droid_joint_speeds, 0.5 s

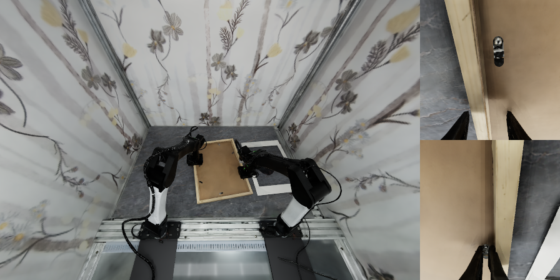R joints 25 103 62 -48 -3 18, 275 -164 23, -2 5 -100, 13 -99 -5, 8. L joints -23 121 88 -59 2 -30, 358 147 26, -3 1 -100, 10 -100 -1, 44. Camera -55 61 802, 63 -1 -77, -1 -100 1

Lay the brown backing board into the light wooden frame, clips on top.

[0.00, 0.00, 0.00, 0.00, 0.00, -0.01, 1.00, 0.00, -0.01, -0.02, 0.02, 0.00, -0.01, 1.00]
